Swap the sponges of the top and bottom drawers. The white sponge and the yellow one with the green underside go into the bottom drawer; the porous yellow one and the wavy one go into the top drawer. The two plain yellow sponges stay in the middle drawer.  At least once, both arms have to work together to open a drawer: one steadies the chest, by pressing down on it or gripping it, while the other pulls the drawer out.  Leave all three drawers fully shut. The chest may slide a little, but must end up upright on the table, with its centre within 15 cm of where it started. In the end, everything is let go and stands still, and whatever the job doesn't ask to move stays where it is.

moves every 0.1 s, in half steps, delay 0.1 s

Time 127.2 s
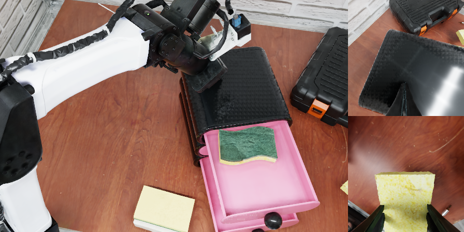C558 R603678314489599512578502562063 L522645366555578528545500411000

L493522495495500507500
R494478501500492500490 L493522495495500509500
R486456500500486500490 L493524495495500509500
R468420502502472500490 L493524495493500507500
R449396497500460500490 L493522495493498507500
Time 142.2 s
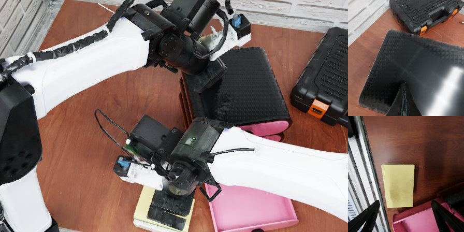C558 R496673311484598508526497596092 L522645366555578528545500411000

R489518486491500497500 L495522495495500507500
R494516487493500497500 L495522495495500507500
R494516487493498497500 L495522495495500507500
R494516489493498497500 L495522495495500507500
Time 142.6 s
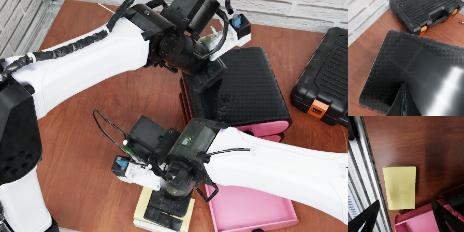C558 R495673310484598507528498596092 L522645366555578528545500411000

R496516489493498497500 L493522495495500507500
R496514490495498497500 L495522495495500507500
R499508492 L495522493493500507500
R499502496 L495522495493500507500
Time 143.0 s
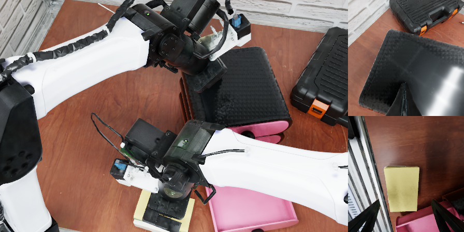C558 R495675309486599505527500596092 L522645366555578528545500411000

L493522495495500507500
L495522495495500507500
L495522495495500507500
L495522495495500507500
L495522495495500507500
R498516498 L495522495495500507500
R497530494500498500500 L495522495495500507500
R497546494 L495522495495500507500
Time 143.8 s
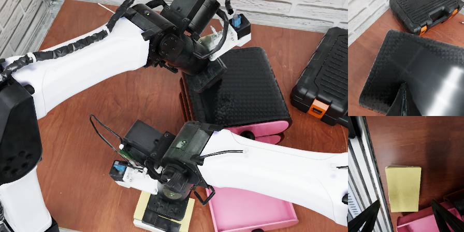C558 R494675309485599504527500596092 L522645366555578528545500411000

R499558494 L495522495495500507500
R501562496 L495522495495500507500
R500556498 L493522495495500507500
R498538498 L493522495495500507500
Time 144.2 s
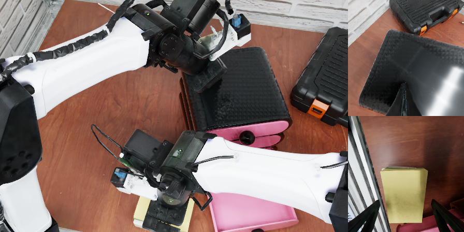C558 R495683308487599504526500597092 L522645366555578528545500411000

R496522501 L495522495493500507500
R498512500 L495522495493500507500
R500512498 L495522495495500507500
R503512495 L495522495495500507500
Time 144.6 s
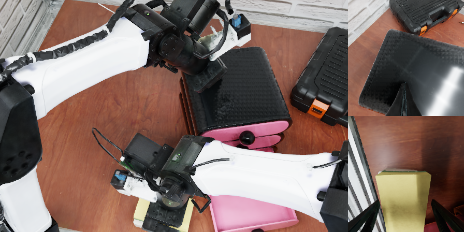C558 R494684308485599504526500597092 L522645366555578528545500411000

R503512495 L495522495495500507500
R505510495498500498460 L495522493493500507500
R502506498500500498460 L493522495495500507500
R502504498500500498460 L493522495495500507500
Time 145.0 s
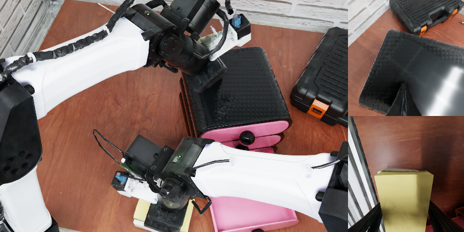C558 R494685308485599504526500597058 L522645366555578528545500411000

R502504500500500498460 L495522495495500507500
R502502500500500500460 L495522495493500507500
R502502500500500500460 L493522495493500507500
R502476500 L495522495495500507500
